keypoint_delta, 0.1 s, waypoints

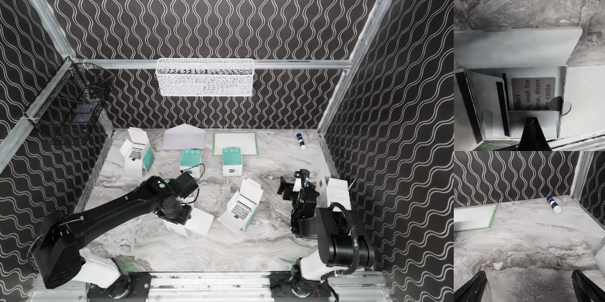R 285 799 492, 6 28 96, 99 7 -9, 92. L -166 785 322, 3 99 12, 94 1 -33, 0. Camera 895, 1 78 63, 100 -1 0

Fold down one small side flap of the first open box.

R500500500 L496502497501500499501500499
